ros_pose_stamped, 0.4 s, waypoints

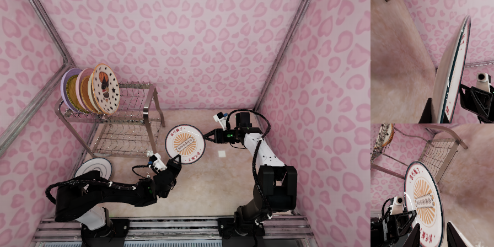R 346 -162 226, 24 89 -38, 45 -45 -77, 32. L 267 -24 172, 93 -34 -16, 6 -29 95, 6. Camera -122 -60 890, 64 0 -77, -1 -100 -1
right_pose: {position: {x: 0.3463, y: -0.1622, z: 0.2264}, orientation: {x: -0.820, y: -0.135, z: -0.228, w: 0.508}}
right_gripper: {position: 0.0319}
left_pose: {position: {x: 0.2671, y: -0.0239, z: 0.1719}, orientation: {x: 0.677, y: 0.353, z: 0.435, w: 0.478}}
left_gripper: {position: 0.0064}

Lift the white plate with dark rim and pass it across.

right_pose: {position: {x: 0.3252, y: -0.2155, z: 0.2224}, orientation: {x: -0.831, y: -0.109, z: -0.175, w: 0.516}}
right_gripper: {position: 0.0316}
left_pose: {position: {x: 0.2690, y: -0.0260, z: 0.1860}, orientation: {x: 0.666, y: 0.351, z: 0.445, w: 0.486}}
left_gripper: {position: 0.0000}
